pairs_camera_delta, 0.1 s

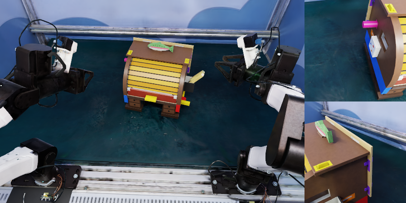R 231 -128 745, -71 -42 56, 70 -49 52, 41. L -217 -87 708, 38 -31 87, 92 23 -32, 54. Camera 686, 0 -68 -74

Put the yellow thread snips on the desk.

R: position x=+6 y=-1 z=-12 rotation rx=-1.1 ry=-0.7 rz=-2.1 grip=+1 | L: rotation rx=+0.1 ry=+0.0 rz=+0.0 grip=+1
